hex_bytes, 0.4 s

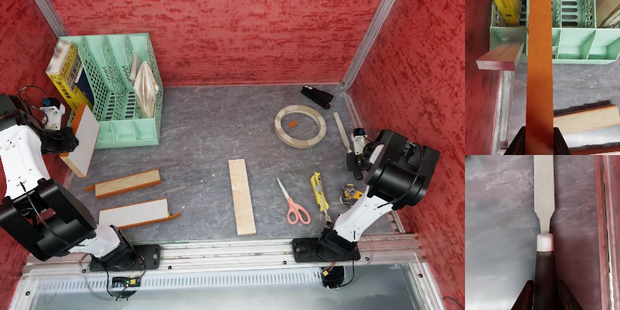R 468 831 499, 10 86 51, 99 -14 4, 22. L -475 634 440, -4 86 51, 99 -2 10, 22. Camera 848, 1 85 53, 100 -1 0

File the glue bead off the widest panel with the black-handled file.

7FA7FC800800800800FFF7F98018098107FA7FFFFF
